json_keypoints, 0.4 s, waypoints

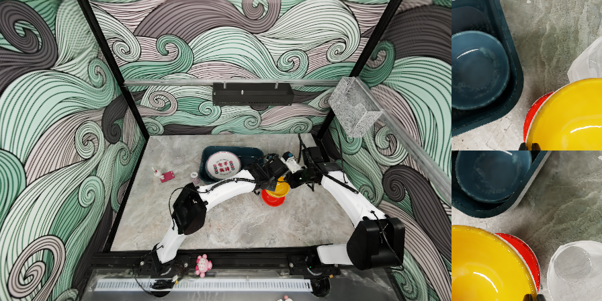R 318 -226 152, 38 32 -87, 49 -87 -11, 5. L 311 -128 154, 50 -26 -83, -38 -92 6, 6. Camera -125 53 884, 65 0 -76, 0 -100 0
{"right": {"points": [272.9, -265.0, 255.7, 312.0, -215.1, 153.0, 324.3, -236.8, 150.2]}, "left": {"points": [251.0, -96.6, 253.6, 305.9, -139.5, 155.1, 315.6, -115.8, 153.5]}}

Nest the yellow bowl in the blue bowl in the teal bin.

{"right": {"points": [273.0, -264.7, 256.6, 314.2, -218.3, 153.3, 323.9, -235.7, 151.3]}, "left": {"points": [251.0, -96.5, 253.6, 302.1, -148.8, 155.7, 319.6, -106.2, 153.0]}}
